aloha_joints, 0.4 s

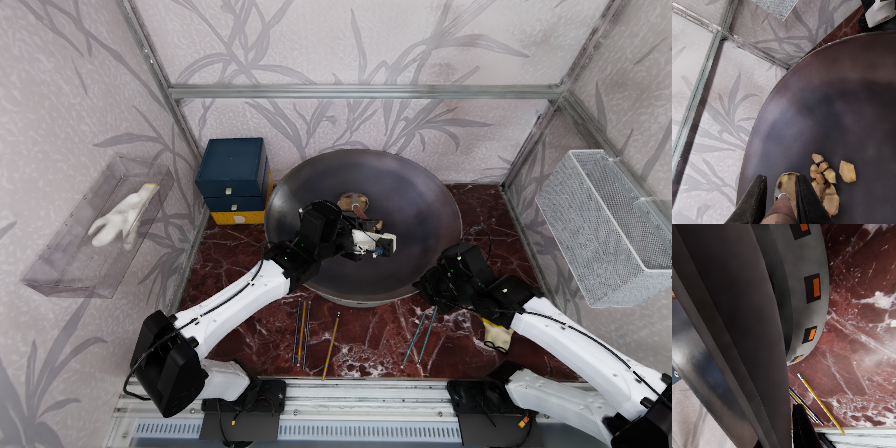R joints 34 59 44 -37 -9 94, 226 -127 163, 43 46 -78, -71 -36 -61, 6. L joints -39 78 63 -5 12 65, 315 -11 296, 56 -75 -34, -57 -5 -82, 19. Camera -117 70 881, 60 1 -80, 1 -100 -1
[-0.684, 1.369, 1.106, -0.081, 0.209, 1.134, 0.22, 0.592, 1.029, 0.775, -0.654, -0.157, 1.647, 0.06]

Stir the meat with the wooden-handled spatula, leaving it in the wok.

[-0.678, 1.361, 1.042, -0.013, 0.183, 1.120, 0.00, 0.592, 1.029, 0.775, -0.654, -0.157, 1.647, 0.00]
